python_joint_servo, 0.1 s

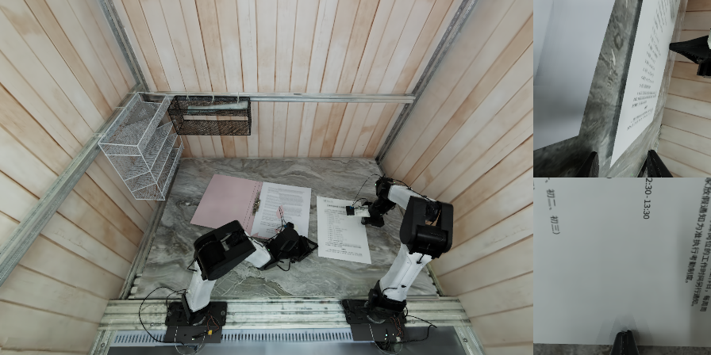R joints -14 111 73 -53 -7 -98, 337 -369 14, 2 13 -99, 99 -13 0, 0. L joints -58 114 44 41 13 -83, 218 -120 28, 25 -84 -47, 15 -45 88, 37. Camera -126 72 876, 65 -1 -76, -1 -100 1
right.servo_j([-0.252, 1.932, 1.269, -0.917, -0.129, -1.705])
right.gripper.move(0.000)
left.servo_j([-1.008, 1.991, 0.770, 0.708, 0.234, -1.450])
left.gripper.move(0.037)

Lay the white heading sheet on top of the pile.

right.servo_j([-0.254, 1.929, 1.302, -0.967, -0.111, -1.705])
left.gripper.move(0.038)
